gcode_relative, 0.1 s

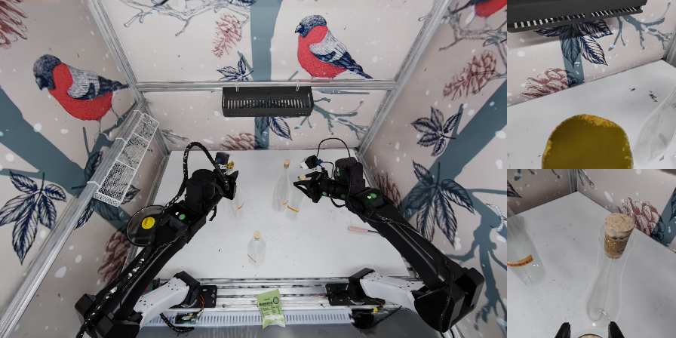R 307 -99 287, 57 69 -46, 77 -64 -1, 28. L 312 137 335, 87 -40 -29, -42 -91 -1, 28. Camera -125 70 879, 64 -1 -77, -1 -100 0

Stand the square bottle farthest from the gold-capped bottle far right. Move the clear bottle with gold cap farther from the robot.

T1 G91 G1 X0.0 Y0.0 Z0.0 A0.0 B0.0 C0.0 S0.0
T2 G91 G1 X0.0 Y0.0 Z0.0 A0.0 B0.0 C0.0 S0.0
